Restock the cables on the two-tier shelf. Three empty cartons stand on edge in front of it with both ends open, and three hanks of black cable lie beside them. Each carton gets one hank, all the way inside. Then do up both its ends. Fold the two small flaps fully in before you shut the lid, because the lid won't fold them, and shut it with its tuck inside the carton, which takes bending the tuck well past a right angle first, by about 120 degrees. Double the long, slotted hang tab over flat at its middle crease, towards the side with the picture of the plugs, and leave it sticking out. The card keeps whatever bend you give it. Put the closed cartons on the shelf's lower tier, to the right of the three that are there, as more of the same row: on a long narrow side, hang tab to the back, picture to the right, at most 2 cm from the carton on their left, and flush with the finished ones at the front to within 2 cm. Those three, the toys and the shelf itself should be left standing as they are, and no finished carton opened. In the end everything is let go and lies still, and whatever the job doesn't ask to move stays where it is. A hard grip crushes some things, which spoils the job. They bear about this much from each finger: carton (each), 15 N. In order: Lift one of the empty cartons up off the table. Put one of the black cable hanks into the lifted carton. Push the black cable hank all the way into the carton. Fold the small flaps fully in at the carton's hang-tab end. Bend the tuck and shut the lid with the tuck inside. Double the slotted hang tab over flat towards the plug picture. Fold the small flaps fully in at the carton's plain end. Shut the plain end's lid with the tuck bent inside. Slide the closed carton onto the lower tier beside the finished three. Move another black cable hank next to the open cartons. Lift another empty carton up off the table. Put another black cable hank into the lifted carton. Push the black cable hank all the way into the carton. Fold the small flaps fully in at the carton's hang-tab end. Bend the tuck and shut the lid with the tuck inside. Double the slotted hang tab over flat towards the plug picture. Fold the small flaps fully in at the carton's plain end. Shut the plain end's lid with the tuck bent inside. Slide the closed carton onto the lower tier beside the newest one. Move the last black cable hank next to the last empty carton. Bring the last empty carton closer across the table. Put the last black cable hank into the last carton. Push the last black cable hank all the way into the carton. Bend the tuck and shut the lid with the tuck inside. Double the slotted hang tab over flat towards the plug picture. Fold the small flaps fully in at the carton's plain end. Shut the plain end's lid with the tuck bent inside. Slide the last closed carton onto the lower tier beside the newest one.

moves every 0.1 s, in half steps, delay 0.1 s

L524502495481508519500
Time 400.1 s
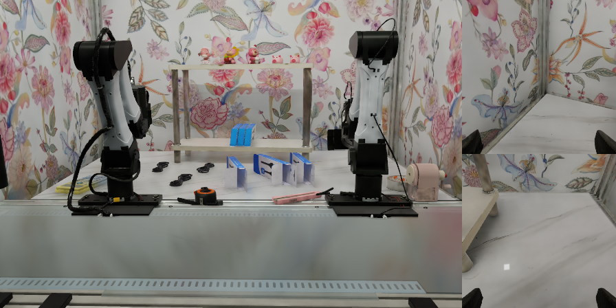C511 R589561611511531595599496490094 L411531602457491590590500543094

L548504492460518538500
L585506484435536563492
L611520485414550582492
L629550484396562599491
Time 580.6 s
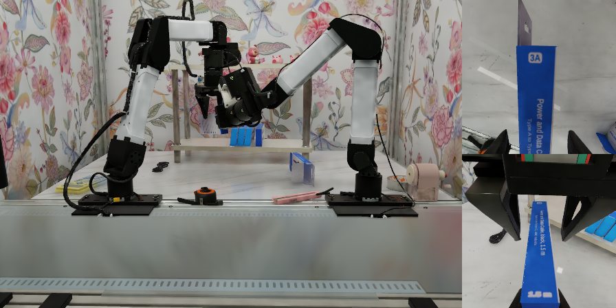C511 R487540578458529586589494545022 L482538592498600507589498546049

R508538502502504500500 L496494498494504504500
R536520508506518500500 L474504505500514506500
R567508515508530500500 L451510514506522508500
R605502521510548498500 L409518530520532509505
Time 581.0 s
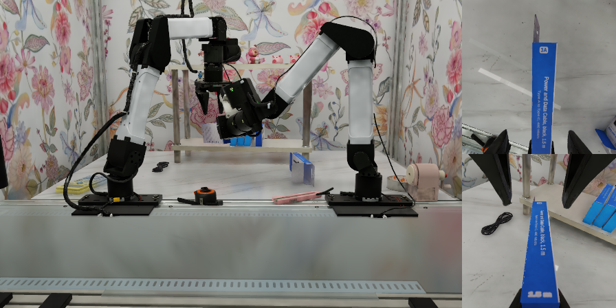C511 R490546579463529588590491541022 L481536592497600507590500543049

R631494524512560499500 L378512550534538506505
R649484525514568503500 L367514568546544504506
R657486525514570503500 L376522582554550504500
R643488523512566509500 L390544593554554506505
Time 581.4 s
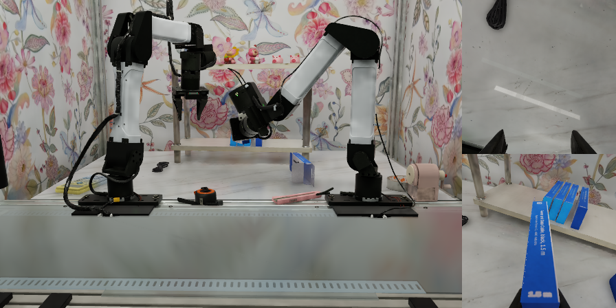C511 R506546582487525596598487516022 L461540594494598516595501530055

R627490524511558518500 L403560603556558507500
R580490546509536524500 L417570610558558505505
R541490570507516526500 L427572613560560505500
R520500593505502518500 L455550604556550499500
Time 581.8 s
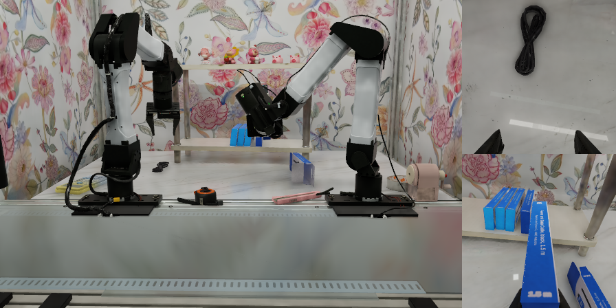C511 R524543591514519597599496487022 L439557603496594535600502507062

R505512606502494506500 L476526597554538496500
R497520610500490498500 L502494580544528494500
R489516615502488498500 L511484560534518494500
R487512615504488502500 L514484539524512495500
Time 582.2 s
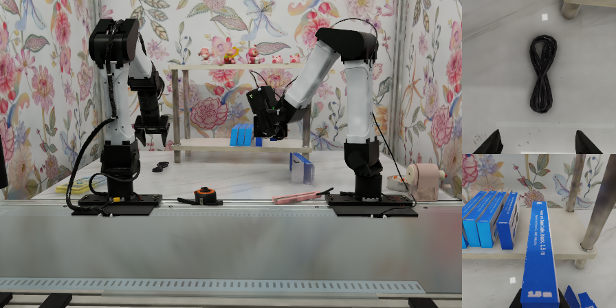C511 R529548606517521596598495483022 L434562611501587549600502495062

R491518615504488502500 L511492526516508495500
R492518586502492500500 L509498518512506495500
R493516562502494498500 L507500514510506496500
R487504531502492500500 L507498512508504496500
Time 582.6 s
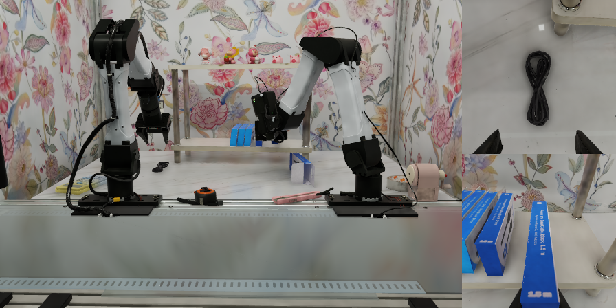C511 R532553623519522596598493482022 L435561614503585553600501492062

R487496517504492502500 L502496510506502498500
R486494509504492504500 L500494508
R486494507504494504500 L498498504
R488496505502494504500
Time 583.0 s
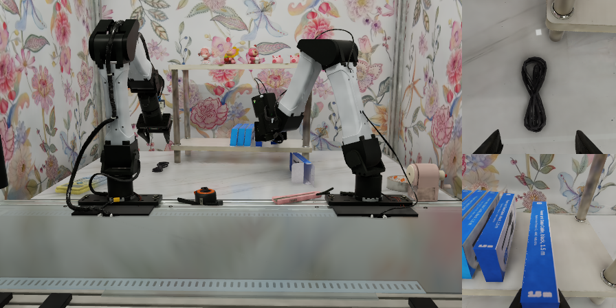C511 R531554625517521596598492484022 L436560616505583556600500490062

R490498504502496504500
R490498504 L498502498
R494498504 L498502498
R496498502
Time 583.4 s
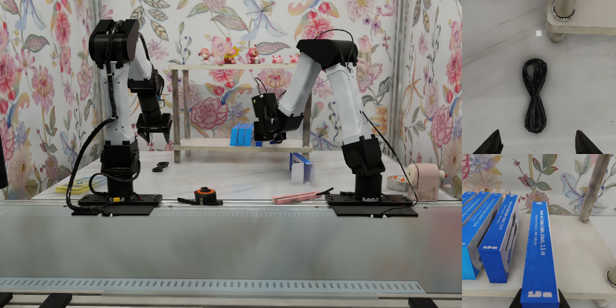C511 R530554625516521597599493486022 L436560616505583556600500490062

hold
hold
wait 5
R495500526508494502500 L498526498
R491498554514488503500 L496552498
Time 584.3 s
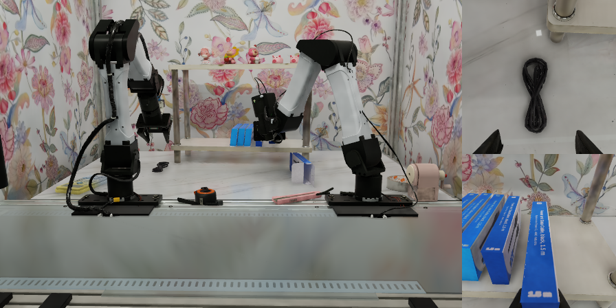C511 R529553625515520597599494486022 L436560616505583556600500490062

R495510568510490502500 L494576498500498500500
R501518568504494498500 L494584504
R494512550 L499574516508498500500
R490510535502498498500 L499566524512498497500
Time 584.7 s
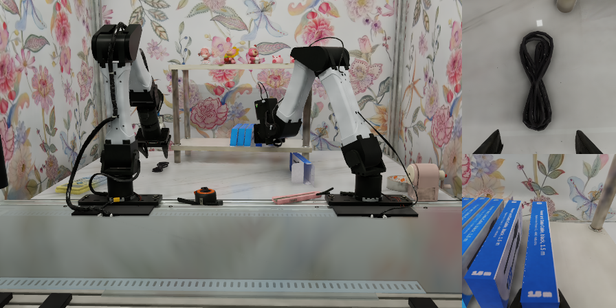C511 R530556635513517598599495488022 L435574612504586551600500491062

R487512519 L501542528514500497496
R488514509 L501520526514500497500
R494510502 L503498526516500499500
R498506500 L505490524514500499500
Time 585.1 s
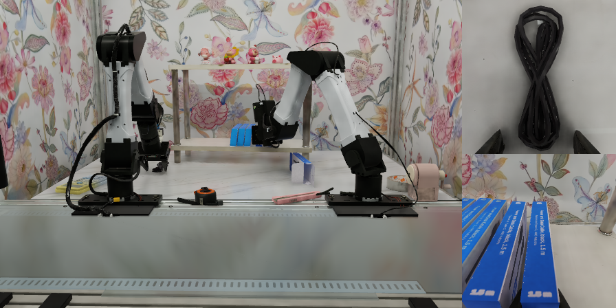C511 R528558639512517598599495488022 L434583613504586552600500492059

L505494516510500500500
L504496510506500498500
L504498506
L504500504
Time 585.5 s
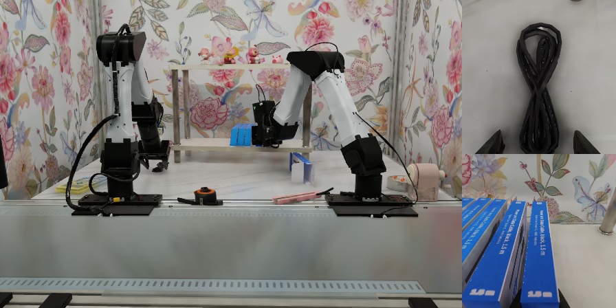C511 R528558639512517598599495488022 L434582615504584555600500492059

L502500504
L502500502
hold
hold
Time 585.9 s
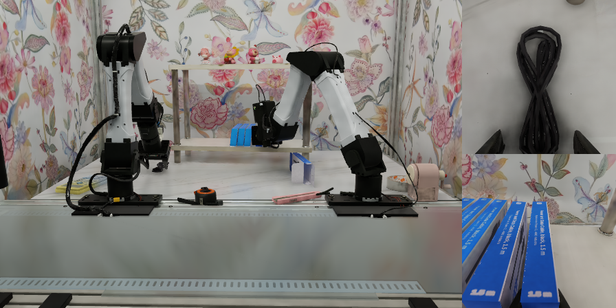C511 R528558639512516598599495488022 L434582615504583556600500492059

hold
hold
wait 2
R500502500500500498505 L502500500500500500468
R500502500500500498505 L500502500500500500468
